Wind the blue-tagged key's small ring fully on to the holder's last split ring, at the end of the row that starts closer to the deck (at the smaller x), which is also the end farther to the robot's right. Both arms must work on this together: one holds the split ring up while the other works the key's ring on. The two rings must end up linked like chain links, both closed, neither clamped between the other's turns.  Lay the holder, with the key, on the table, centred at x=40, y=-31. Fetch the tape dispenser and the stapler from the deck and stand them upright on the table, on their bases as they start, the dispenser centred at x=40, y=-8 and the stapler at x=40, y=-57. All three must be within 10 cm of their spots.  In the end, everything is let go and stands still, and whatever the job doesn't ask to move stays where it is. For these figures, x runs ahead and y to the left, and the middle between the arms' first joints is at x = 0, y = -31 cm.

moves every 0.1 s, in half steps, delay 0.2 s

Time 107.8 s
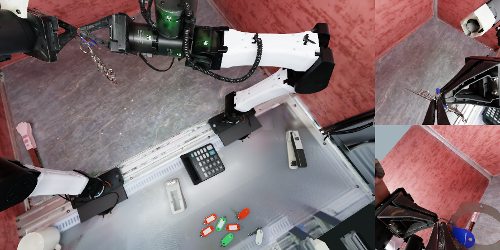C573 R446569322401488507494581558002 L443567321529565570592500462001

hold
hold
hold
hold
hold
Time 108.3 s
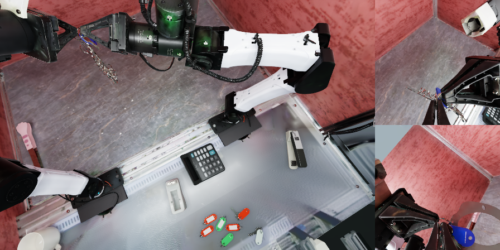C573 R446569322401487507494581558002 L443567321529565570592500462001

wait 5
L498500499
L497502496
L498502495
L498500495
L499496497
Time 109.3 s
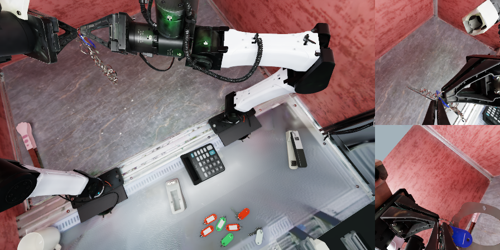C573 R447568322401487507494581558002 L443568320528566569593500462001

L500494500
L503492504
L503492506
L503492506
L503492506
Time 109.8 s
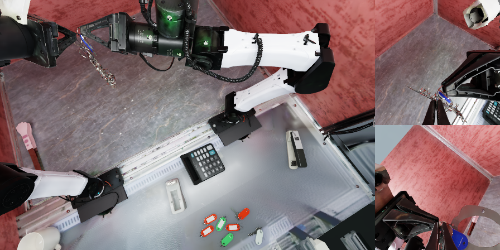C573 R447568322401487507494581558002 L442569319528567569593500462001

L502494505
L503494504
hold
hold
hold
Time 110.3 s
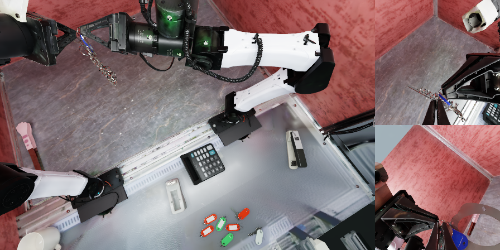C573 R447568322401487507494581558002 L442568320528566570593500462001

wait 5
L499504502
L499504502
L499504502
L502504501
L502506501
L501508503
L499510502
L500506500
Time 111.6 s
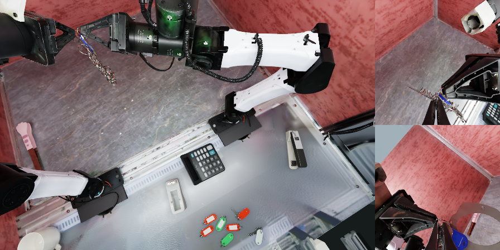C573 R447568322401487507494581558002 L442567320528565570593500462001

L500498496
L501496494
L502496492
L504496493
L504496493
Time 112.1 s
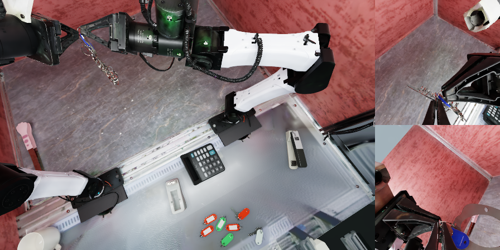C573 R447569322401487508494581558002 L443569321528566570593501462001

L502496492
L501496494
L502496492
L502496492
L501496494
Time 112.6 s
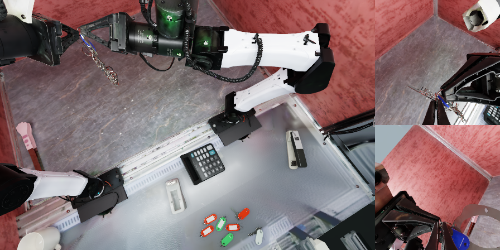C573 R447569322401487508494581558002 L443569321528566570593501462001

L500496496
L499496497
L499496497
hold
hold
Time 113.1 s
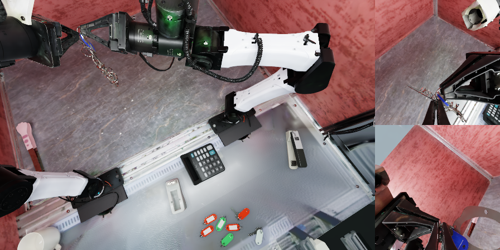C573 R447568322401487508494581558002 L443569320528566570593501462001

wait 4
L500496500
L500494500
L503492499
R500504500 L503492499
R497508501 L504498502
R497508501 L507508504
R496508503 L505510503494500503500
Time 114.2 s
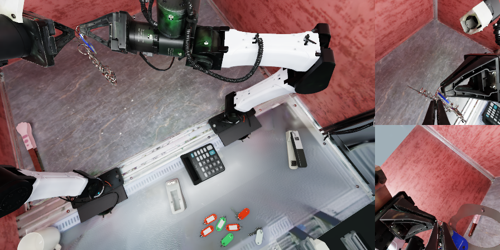C573 R447567322401486506492581559002 L443566319529563572593500462001

R496508503 L505508503495500502500
R496508503 L505508503
R497508501 L505506503
R496508503 L505504503
R498508504 L504504500
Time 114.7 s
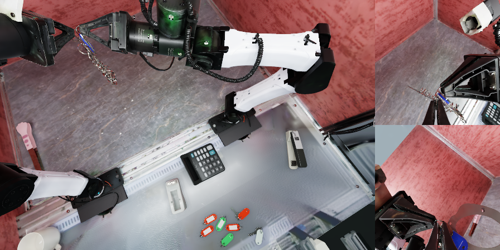C573 R447567322401486506492581559002 L443566319529564571593500463001

R498508504 L504502500
R497508501 L504500500
R497508501 L504500500
R498508504 L504498500
R498508504 L503498499
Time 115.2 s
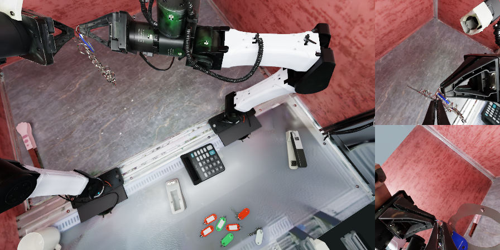C573 R447567322401485506492581559002 L443566319528565571593500463001

R498508504 L503496499
R497508501 L503498499
R499508502 L503498499
R499508502 L504498500
R498506504 L504498500
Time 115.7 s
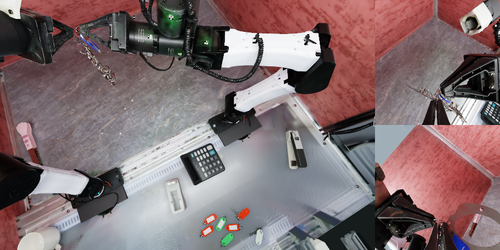C573 R447567322401486506492581558002 L443565319528566570593500463001

R499506502 L504496502
R498506504 L504496502
R498506504 L504496502
R499504502 L504496502
R499506502 L504496502
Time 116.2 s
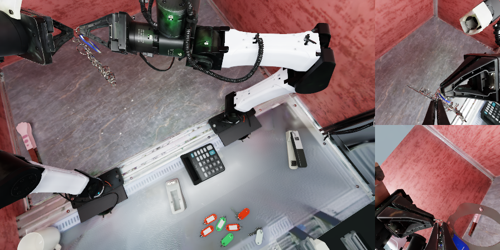C573 R447568321401486506492581558002 L443566319528566570593500463001

R499506502 L504496502
R499506502 L504498502
R499504502 L502498501
R499504502 L504498502
R497504501 L504498500
R499504502
R499504502
R498504499 L503496499
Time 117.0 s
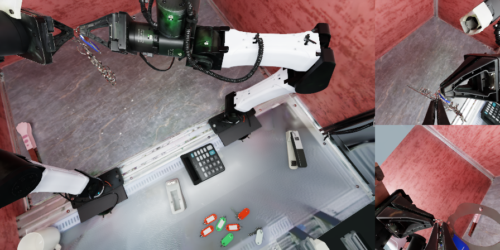C573 R447568322401486507493581558002 L443566319527566570593501463001

L503496499
L503494499
L504494497
L504494497
L504494497
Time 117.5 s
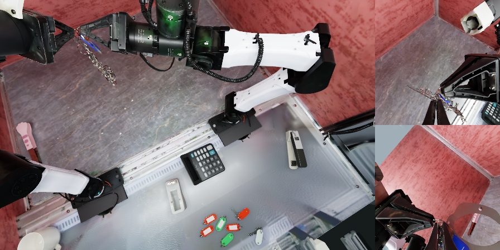C573 R447568322401487507493581558002 L443566319527566570593501463001

L501494498
L503496499
L504494497
L502494496
L502490496
L500492496
R497508501 L500496496
R496514503499502493500 L498504499502500501500
R497518505499502493500 L497504501504498500500
R497516505499502493500 L497504501514498496500
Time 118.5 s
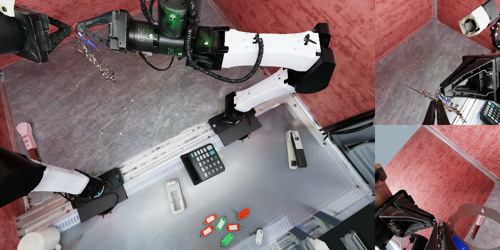C573 R447566321402483506490580559002 L443564318529564571593500462001

R497512505 L498496499523500490500
R500504504495500497500 L498488499538500484500
R501494507488498501500 L499478502549500480500
R503488511482496504500 L500472504557500478500
R504480514477496506500 L503464508560500475500
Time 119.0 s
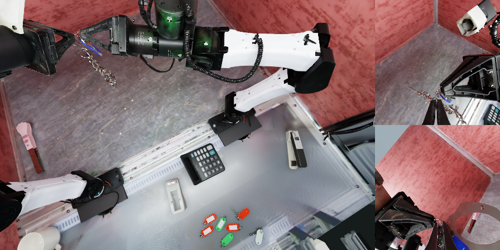C573 R446570320401489503493581558002 L442568317531555578593500463002

R507474517476496508500 L503458511563500474500
R507470517476496508500 L505454512565498475500
R508464515475496509500 L503448511568500475500
R509458514474494511500 L504442509569500473500
R510452512473494513500 L503438506571500472500
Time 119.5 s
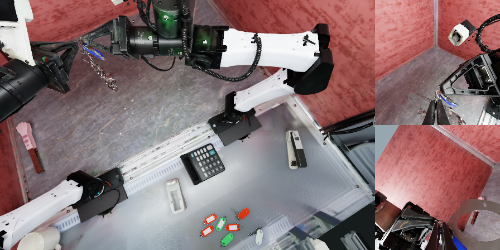C573 R446573320400494499494588548002 L442572317535526590593500464002

R510446507476492516500 L505452507566502474500
R508450506476492515500 L504456505565502475500
R507450504476490515500 L504458502564502477500
R508450502478490516500 L503458499564500477500
R507450499478488516500 L502460496564502477500
